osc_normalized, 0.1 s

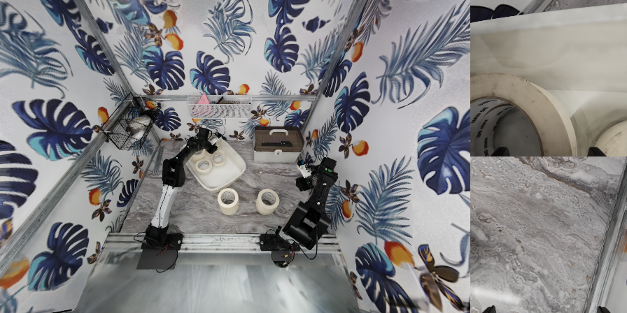R 265 -445 164, 42 0 -91, 28 -95 12, 64. L 615 91 76, 55 -31 -77, -70 -67 -24, 52. Camera -152 -79 891, 64 1 -77, 1 -100 0

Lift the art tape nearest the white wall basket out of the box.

[0.000, 0.000, 0.000, 0.000, 0.000, 0.000, -0.39, 0.007, -0.003, -0.010, 0.000, 0.000, 0.000, -0.13]
